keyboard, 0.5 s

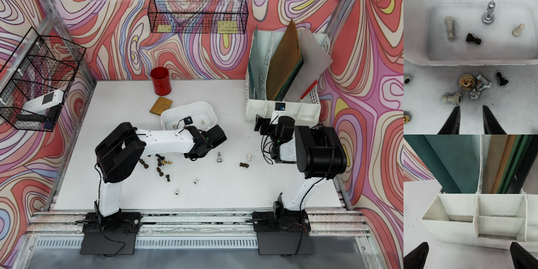R 276 782 610, -6 32 94, 99 11 3, 90. L -47 812 492, -18 79 58, 95 -2 33, 28. Camera 879, -1 83 56, 100 1 0

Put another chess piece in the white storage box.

L> d1
